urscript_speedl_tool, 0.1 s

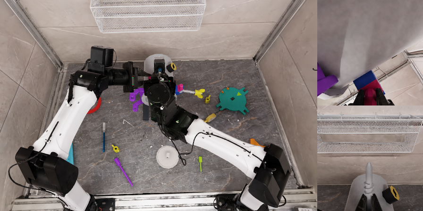R 3 504 398, -2 7 100, 100 0 2, 8. L -35 544 390, 86 44 28, -2 -51 86, 13. Camera 838, 0 89 45, 100 0 0

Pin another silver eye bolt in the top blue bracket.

speedl(in_tool([0.000, 0.000, 0.000, 0.00, 0.00, 0.00]), a=5) # right
rq_move(255) # right
speedl(in_tool([0.002, 0.006, -0.001, 0.00, 0.00, 0.00]), a=5) # left
rq_move(255) # left
